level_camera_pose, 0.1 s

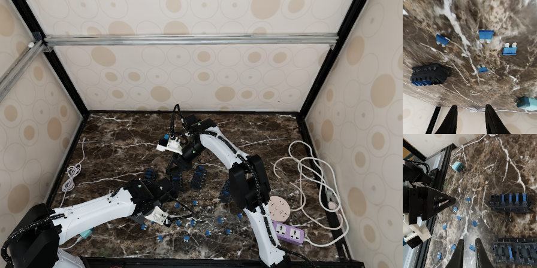R -127 773 434, -73 57 -37, -6 49 87, 15. L -227 832 323, -31 88 35, -49 17 -86, 33. Camera 929, -1 79 62, 100 1 0
R468693359427557463494549587015 L443708331469588535451517414033

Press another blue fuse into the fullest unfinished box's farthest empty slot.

R467693358427557461492549587016 L441715333489599513481511402034
